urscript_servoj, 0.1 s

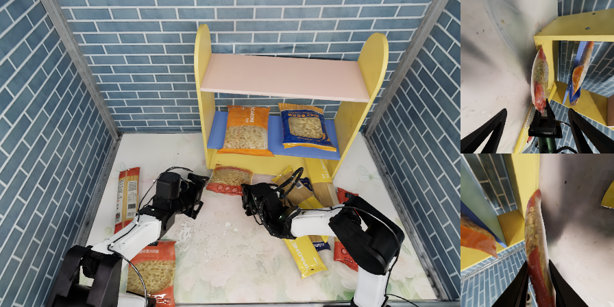R joints 44 109 52 30 15 112, 389 8 80, 80 40 -45, -50 3 -86, 25. L joints -15 80 38 7 19 -83, 358 149 123, 66 -51 -55, 48 -27 83, 91. Camera -114 59 882, 64 0 -77, -1 -100 -1
servoj([0.7626, 1.9005, 0.9027, 0.5252, 0.2652, 1.9529]) # right
rq_move(187) # right
servoj([-0.2677, 1.3925, 0.6665, 0.1205, 0.3271, -1.4413]) # left
rq_move(3) # left

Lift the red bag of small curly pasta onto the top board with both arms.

servoj([0.7678, 1.8855, 0.8890, 0.5297, 0.2668, 1.9722]) # right
rq_move(255) # right
servoj([-0.3091, 1.4887, 0.5853, 0.4533, 0.3433, -1.6707]) # left
rq_move(0) # left
